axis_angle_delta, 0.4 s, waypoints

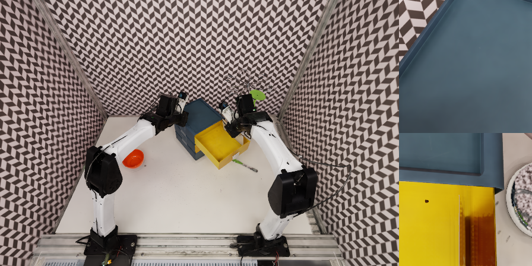R 439 -195 241, 58 21 -79, 60 -76 24, 1. L 523 21 235, 72 -39 -57, -47 -88 0, 5. Camera -118 -63 870, 64 1 -77, 1 -100 -1

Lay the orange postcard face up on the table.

right position: 0.0 -0.1 3.3; rotation: 0.67 -0.69 -0.26 1.3; gripper: 0.0
left position: -1.3 0.7 -2.6; rotation: 0.49 0.87 -0.01 1.9; gripper: 0.5
